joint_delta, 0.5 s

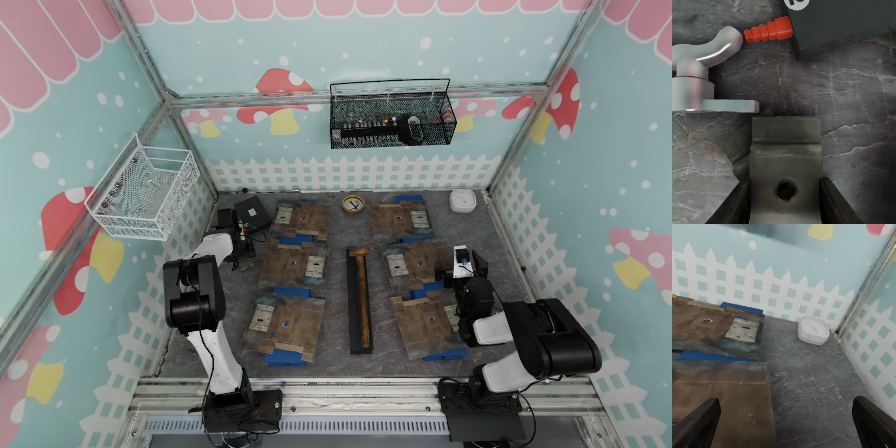R joints 3 89 9 72 8 -13, 358 -313 127, 99 -10 -13, -7 -97 25, 93. L joints 7 115 77 -28 -1 -2, 456 368 40, 40 7 -91, 19 -98 0, 47. Camera -94 45 906, 61 0 -80, -3 -100 -2

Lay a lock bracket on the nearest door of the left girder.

L499436551382508526495
